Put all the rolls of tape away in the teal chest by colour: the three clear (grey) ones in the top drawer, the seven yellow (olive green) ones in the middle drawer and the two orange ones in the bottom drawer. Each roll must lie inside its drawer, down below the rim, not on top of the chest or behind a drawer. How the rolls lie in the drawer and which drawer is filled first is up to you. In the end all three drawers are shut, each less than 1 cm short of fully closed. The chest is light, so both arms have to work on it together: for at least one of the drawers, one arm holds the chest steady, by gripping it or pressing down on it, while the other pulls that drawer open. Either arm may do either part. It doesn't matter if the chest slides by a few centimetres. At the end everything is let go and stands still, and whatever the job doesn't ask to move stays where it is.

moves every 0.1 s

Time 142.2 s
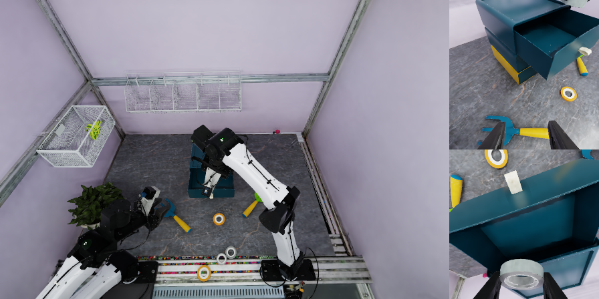C551 R494662358491597524405485526045 L442672329550551570581501442045

hold
hold
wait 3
R502508498498500497490
R504516496496500495490
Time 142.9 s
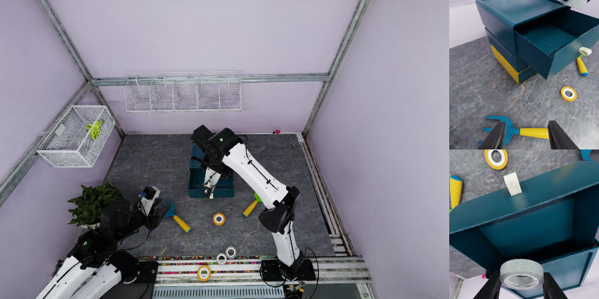C551 R493663358491597523405485526045 L442672329550551570581501442045

R504527496493499492490
R504535496491499490490
R503529498493500492490
R503527498494500494490
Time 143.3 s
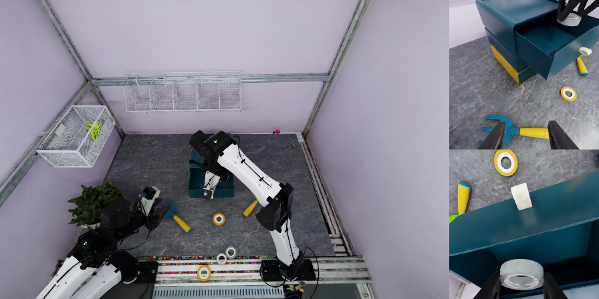C551 R494671357499599516404494526045 L442672329550551570581501442045

R503523499496500495490
R501522501496500496490
R499518503498500498490
R499517504
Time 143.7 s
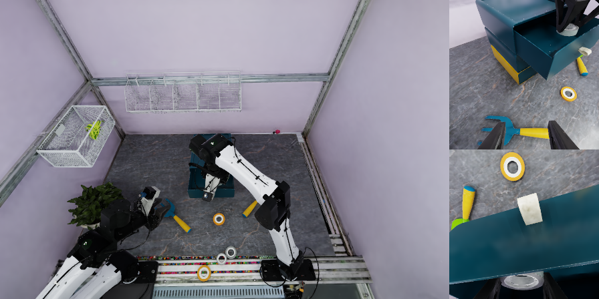C551 R495676357502599512404499526045 L442672329550551570581501442045

R499516503
R498514503
R498511503
R498510503
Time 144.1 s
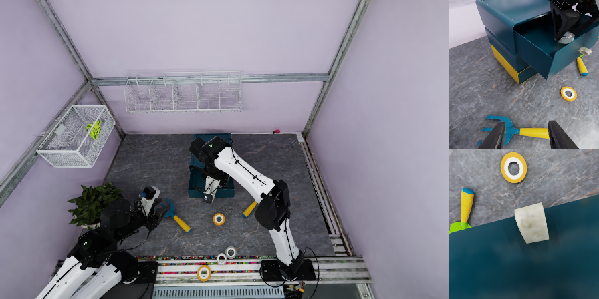C551 R495681357504599510404502526045 L442672329550551570581501442045

R498508503
R499503503
R499499502
R500497502
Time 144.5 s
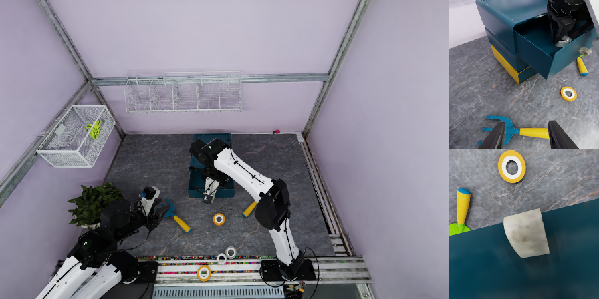C551 R494684358504599510404502526045 L442672329550551570581501442045

R500497501
R501497500
R501497500
R501496500
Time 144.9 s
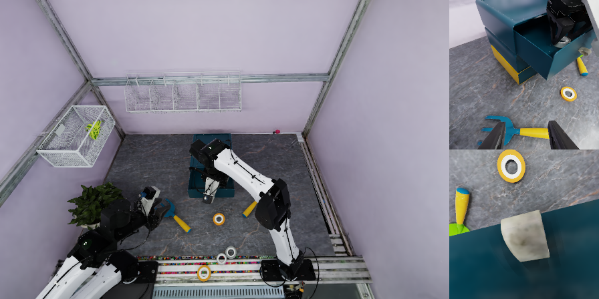C551 R494684358504599510404501526045 L442672329550551570581501442045

R501495500
R500496500
R500498499
hold
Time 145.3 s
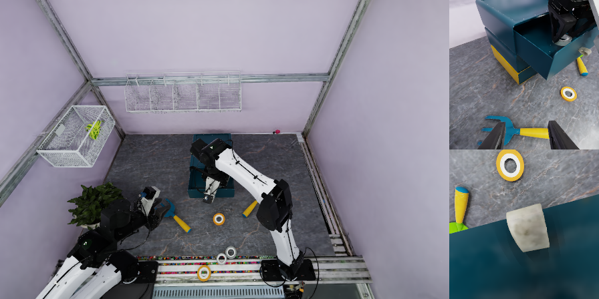C551 R494683358503599512404500526045 L442672329550551570581501442045

hold
hold
hold
R500500500500500500514
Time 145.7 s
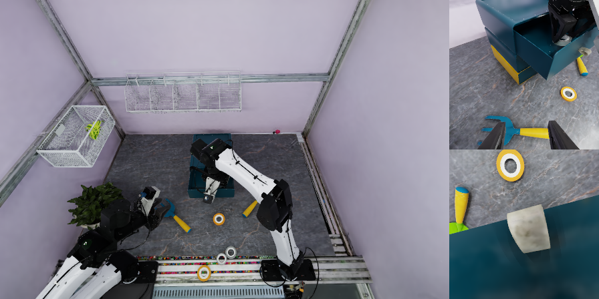C551 R494683358503599512404500526045 L442672329550551570581501442045

R500500500500500500509
R500500500500500500508
hold
hold
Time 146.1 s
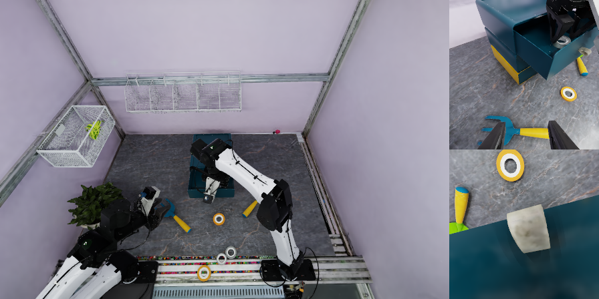C551 R494683358503599512404500526054 L442672329550551570581501442045

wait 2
R500491499
R500482498
R499467497503500502500
R500458496505500505500
R504460489503500507500
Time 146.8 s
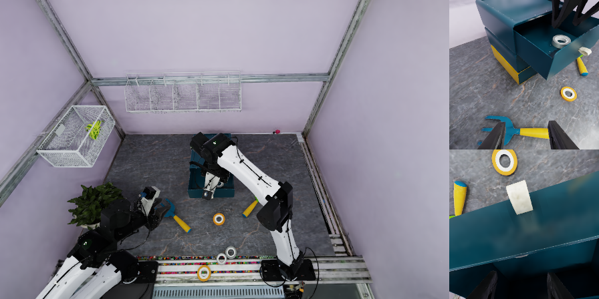C551 R494673359497599516404493526054 L442672329550551570581501442045

R506459482502500510500
R508467469499500509500
R508476460496500508500
R507490458494500504500
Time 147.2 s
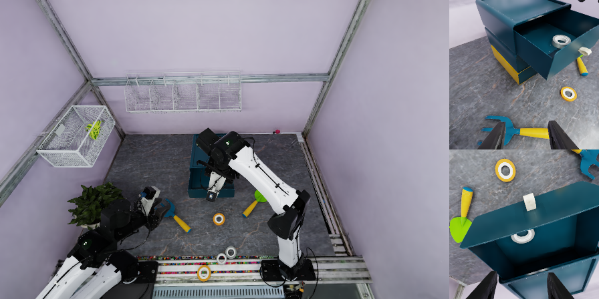C551 R497663352488598519405484525054 L442672329550551570581501442045

R505507457492502500500
R503518459491504498500
R503523458491505496500
R500515472495505499500
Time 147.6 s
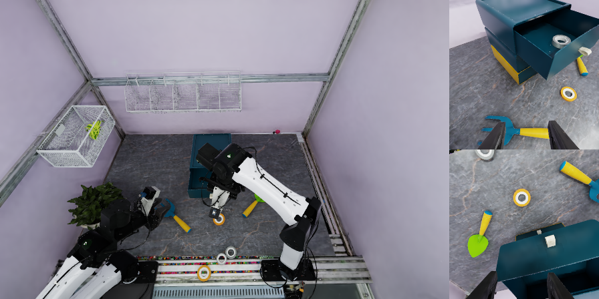C551 R500666337492599509404489526054 L442672329550551570581501442045

R499516476496506498500
R499520476497508497500
R500528470496508495500
R499521478497507496500
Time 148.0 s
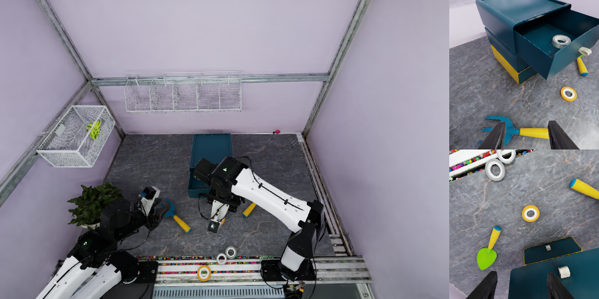C551 R501674327497600504404496529054 L442672329550551570581501442045

R500522482498508496531
R500524482499509496531
R502532475499509495517
R500523482500507496500
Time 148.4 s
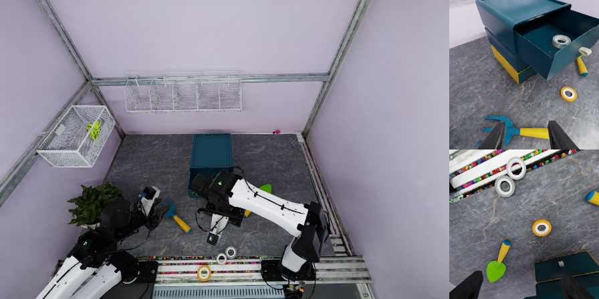C551 R503683319503600500406503534084 L442672329550551570581501442045

R499524484502508498500
R499526484503508499500
R502534478503508498500
R499524486503507499500
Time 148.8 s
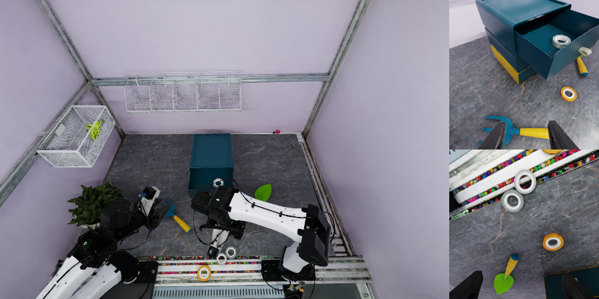C551 R505692311507600500408507538084 L442672329550551570581501442045

R497524488504508500500
R497527487505508501500
R500529484505507501500
R500532483505507501500
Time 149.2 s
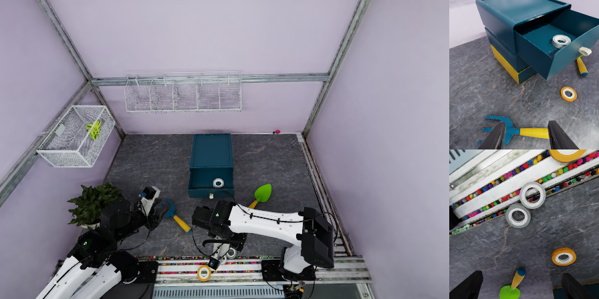C551 R507700305509600502409507541084 L442672329550551570581501442045

R498532484506508502500
R496523490505507502500
R496523492504507503500
R496524494505507503500
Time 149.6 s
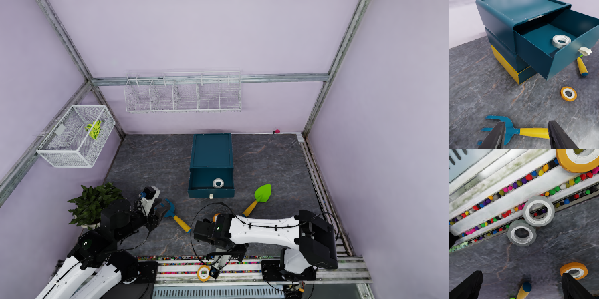C551 R508709300508600504411505545084 L442672329550551570581501442045

R498520495504505502500
R497521496504504502500
R495520499504505503500
R497518499503504501500
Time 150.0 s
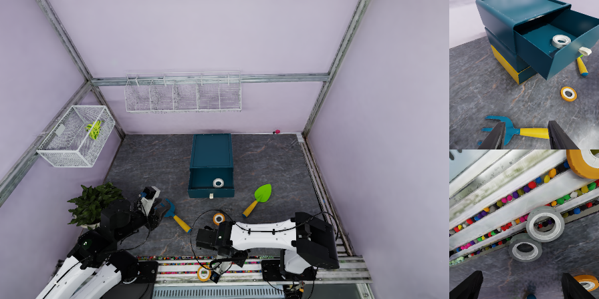C551 R509715298507600506412503548084 L442672329550551570581501442045

R497517500503504501500
R496516501503503501500
R499518501502502499500
R499515501502502498500
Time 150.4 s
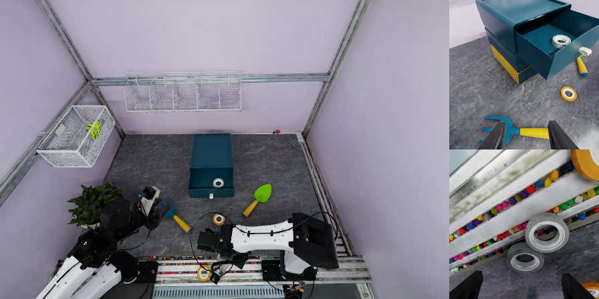C551 R509718298505600507413501549084 L442672329550551570581501442045

R499514502
R499513502
R501514502
R501515502
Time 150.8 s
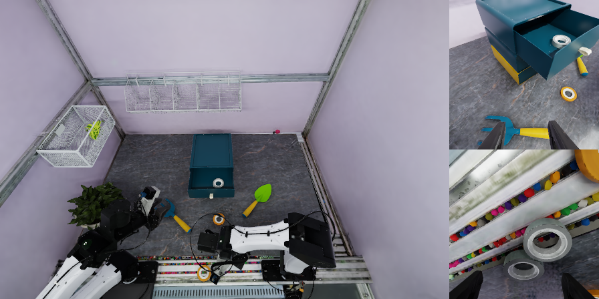C551 R509721298505600507413500550084 L442672329550551570581501442045

R501513502
R501510502
R500507502
R501506502
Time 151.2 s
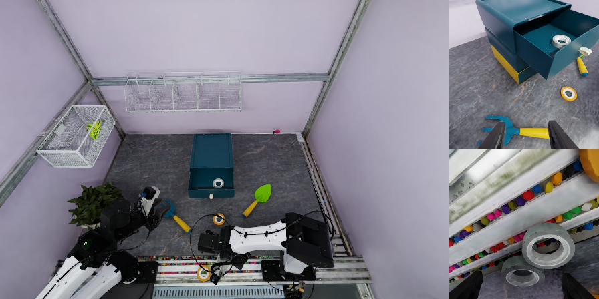C551 R509723298504600508413500550084 L442672329550551570581501442045

R502505502
R502505502501501497500
R502504502
R501502501
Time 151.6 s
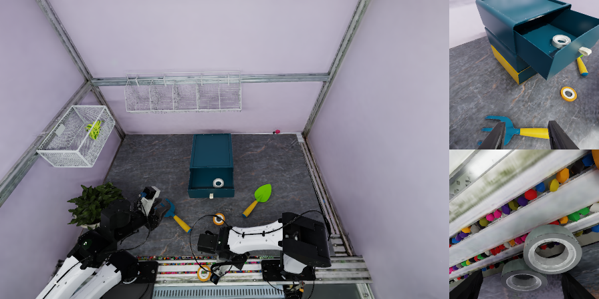C551 R509724298507599508413502550084 L442672329550551570581501442045

hold
hold
hold
hold
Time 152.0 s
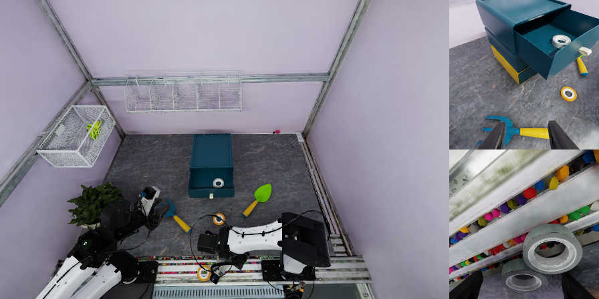C551 R509724298507599508414502550084 L442672329550551570581501442045

R499500500500500501460
R499500500500500501460
R500500500500500500460
R500500500500500500460
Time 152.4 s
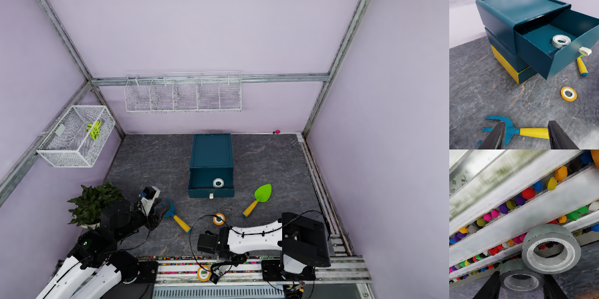C551 R509724298507599509414501551045 L442672329550551570581501442045

R500500500500500500460
R500500500500500500460
R500500500500500500460
R500491500
R500483500
R498465502
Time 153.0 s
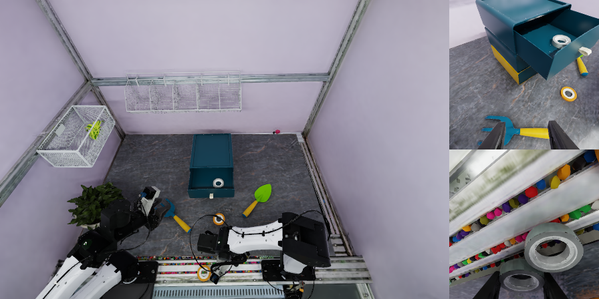C551 R509723298508599508414502551045 L442672329550551570581501442045

R494449506501499502490
R488438516501499504490
R488436523501498503490
R488438530501497500490
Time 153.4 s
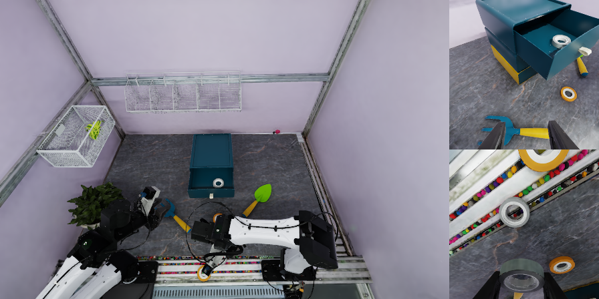C551 R502705304499599510415494552045 L442672330550551570581501442045

R488440531502495499490
R488444532501493498490
R488447533501492498490
R488448534501492499490
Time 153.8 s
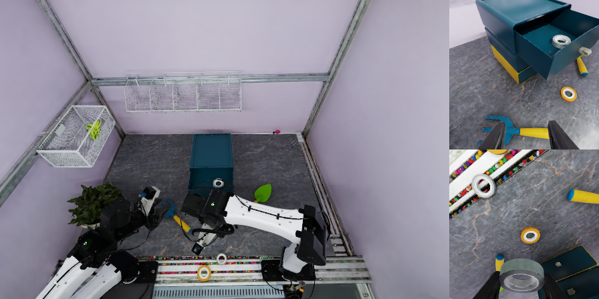C551 R495688314495599513415489551045 L442672330550551570581501442045

R488448535502491501490
R488449536502491503490
R488451538502490504490
R490461537502490504490
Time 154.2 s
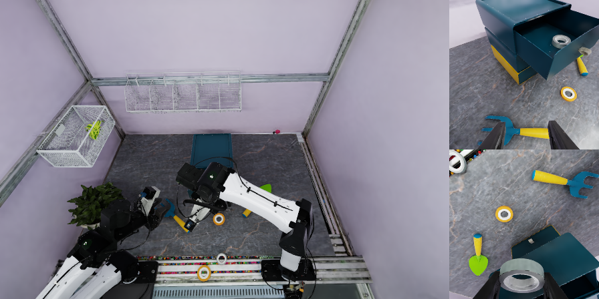C551 R487669331486597518414479546045 L442672330550551570581501442045

R491472533501489504490
R491479530500489504490
R493487518499491503490
R491492522499491503490
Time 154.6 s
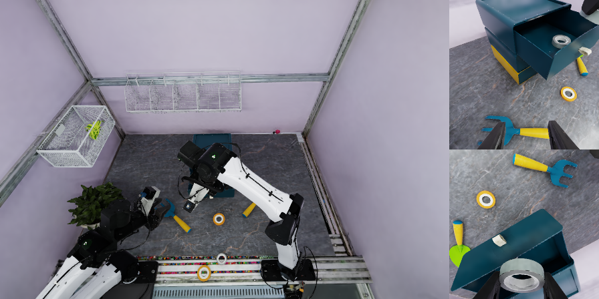C551 R484662341481596520413474542045 L442672330550551570581501442045

R492496526498490503490
R488496535498490505490
R491507533497491502490
R494517524495491499490
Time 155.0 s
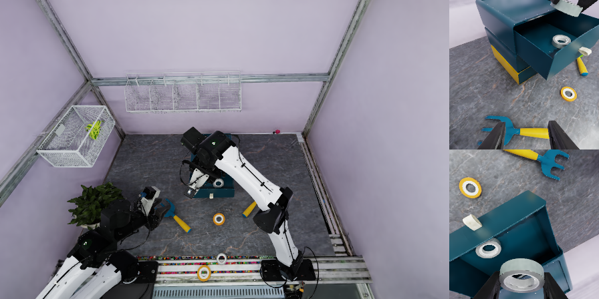C551 R481663354477596518412472538045 L442672330550551570581501442045

R496527510492492495490
R496531502491494494490
R498522498493495496490
R499519498494496496490
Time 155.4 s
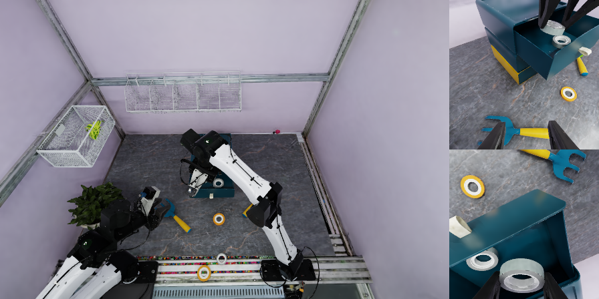C551 R480671356483598511409480536045 L442672330550551570581501442045

R500519498494497496490
R499522498494497496490
R499520498495498496490
R499517498495498497490
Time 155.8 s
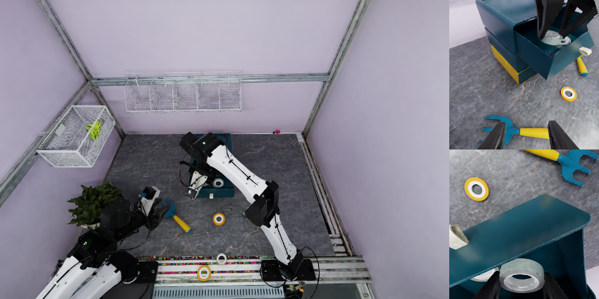C551 R480676356487599507408485536045 L442672330550551570581501442045

R498514499496498498490
R499514500496498498490
R499514500496498498490
R499514500496498498490
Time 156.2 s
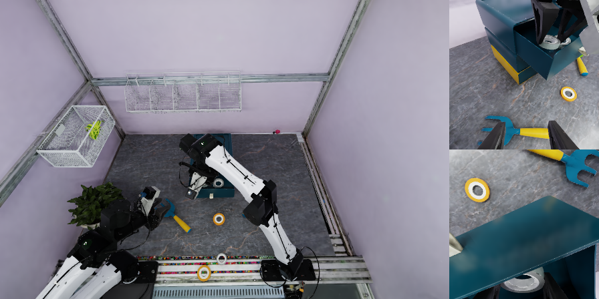C551 R480679356489599505408488536045 L442672330550551570581501442045

R499515500496498498490
R499512500496498498490
R499509500497498499490
R499505499498498500490
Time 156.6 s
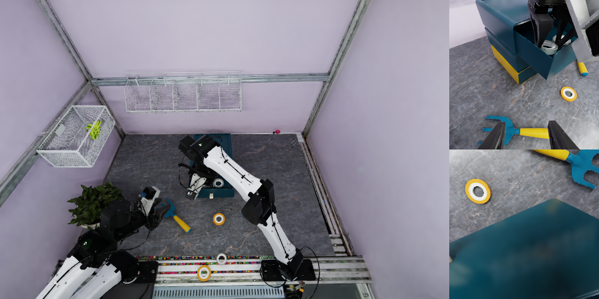C551 R480682357491600503407491537045 L442672330550551570581501442045

R500501499
hold
hold
hold
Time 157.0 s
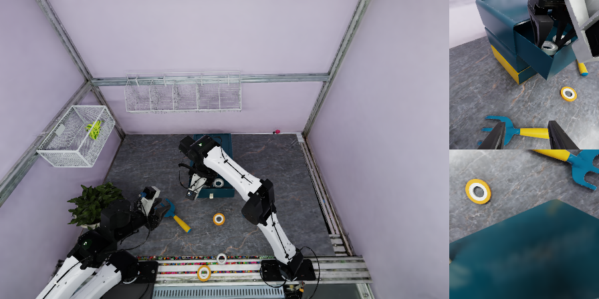C551 R480683357491600502407491536045 L442672330550551570581501442045

hold
hold
hold
hold
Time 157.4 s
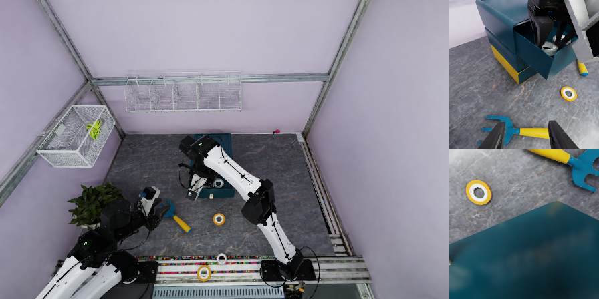C551 R480683356491600501407491535045 L442672330550551570581501442045

hold
R500499500500500500514
R500499500500500500509
R500499500500500500508
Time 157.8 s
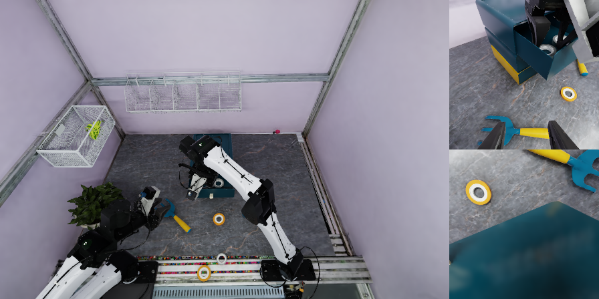C551 R480683356491600501407491535055 L442672330550551570581501442045

hold
hold
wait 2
R500490500501500502500
R500482499503500504500
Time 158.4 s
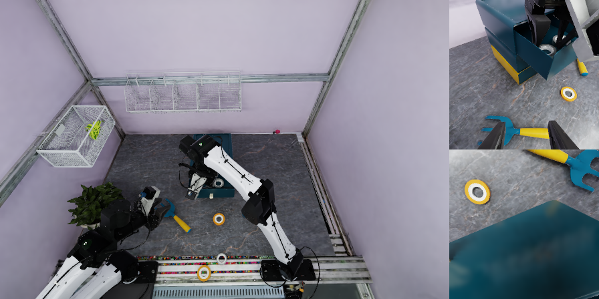C551 R479682357489599502407489535054 L442672330550551570581501442045

R501469497505500507500
R503459494507500509500
R504448489511500509500
R504442485514501509500
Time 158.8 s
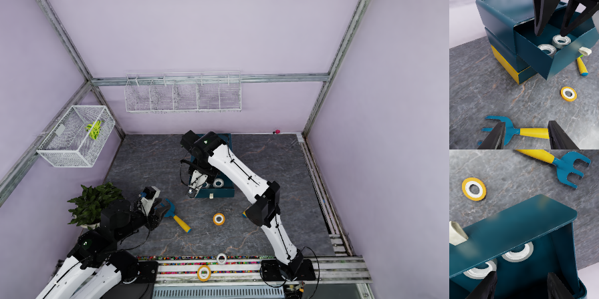C551 R480672356482598509408480534054 L442672330550551570581501442045

R504455474513502504500
R503471462512503498500
R503488468507504496500
R504504471505505494500
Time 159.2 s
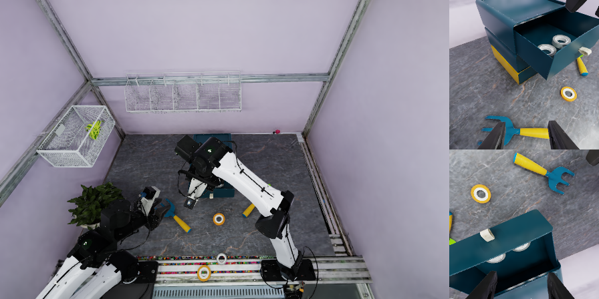C551 R480662345480596517407476529054 L442672330550551570581501442045

R506515474504506493500
R507520470504506492500
R503519468504505495527
R503519470504504497527
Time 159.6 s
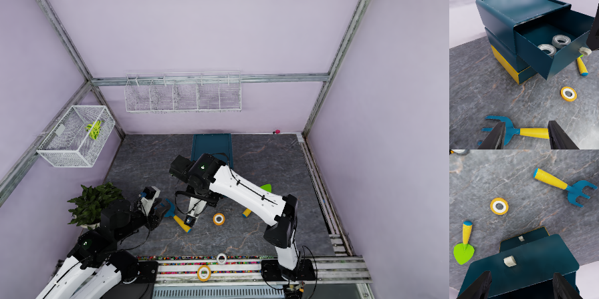C551 R483669334491598516406486530066 L442672330550551570581501442045

R505522473503505497515
R505524475503504497500
R504525474503504498500
R504527473503503498500
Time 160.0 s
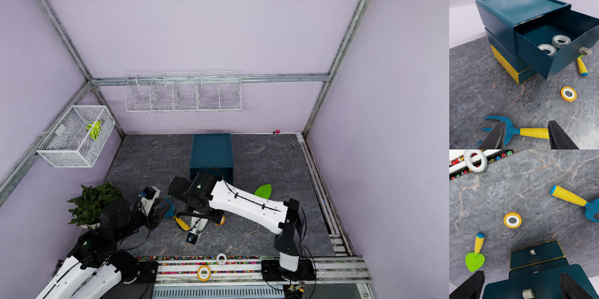C551 R486678322499599515405494531080 L442672330550551570581501442045

R505527473503503499500
R505527474503503500500
R505528474503503500500
R505528475503502501500
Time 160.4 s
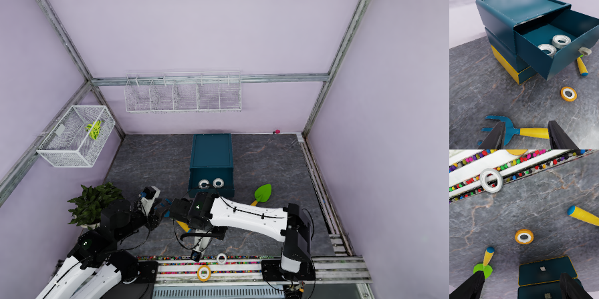C551 R489688312504599514405499530080 L442672330550551570581501442045

R506529475503501502500
R506529477502501502500
R506529477502501503500
R506530476501500503500
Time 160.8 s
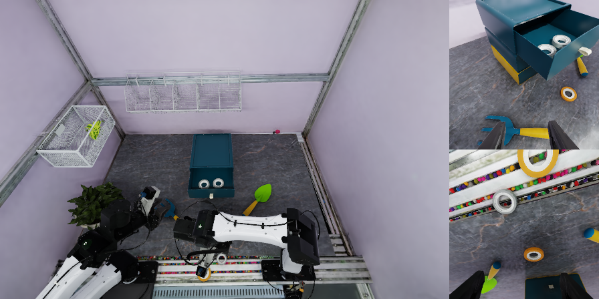C551 R493698304506599514404502528080 L442672330550551570581501442045

R504524481502500503500
R503523481501500504500
R503525480501501504500
R505529480500500503500
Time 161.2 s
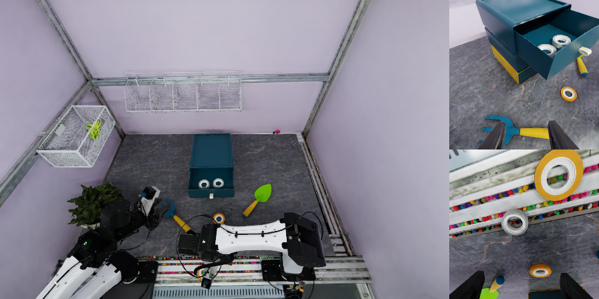C551 R497707297506599514403503525080 L442672330550551570581501442045

R505530481
R502528487500500503500
R500526491500501503500
R498519494500501503500
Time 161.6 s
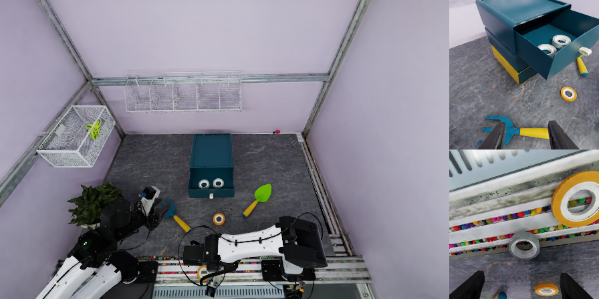C551 R499714293506599514403503524080 L442672330550551570581501442045

R498518497
R499518498
R501519499
R502517499
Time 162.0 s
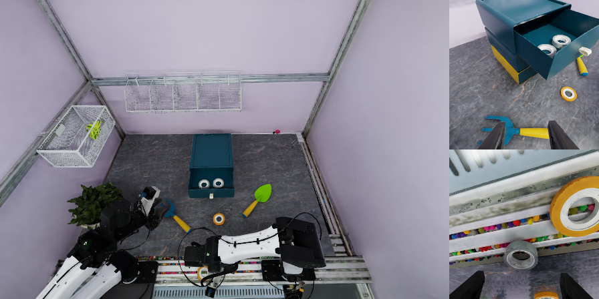C551 R498718293504599513403500524080 L442672330550551570581501442045

R502515499
R503515500
R503516500
R504516501
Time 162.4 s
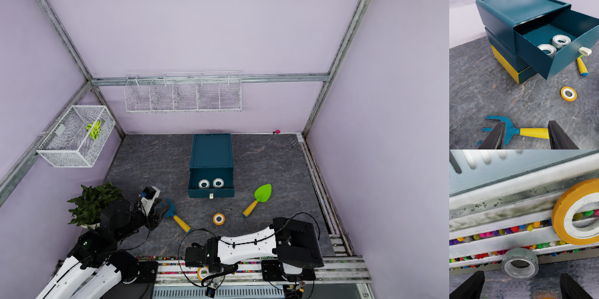C551 R498721293503599513403500524080 L442672330550551570581501442045

R503514501
R503510500
R503508500
R504507500
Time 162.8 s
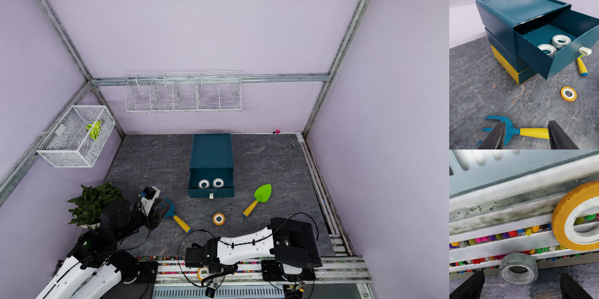C551 R497722293503599513403499524080 L442672330550551570581501442045

R505507500
R505507499
R505506500
R503504500
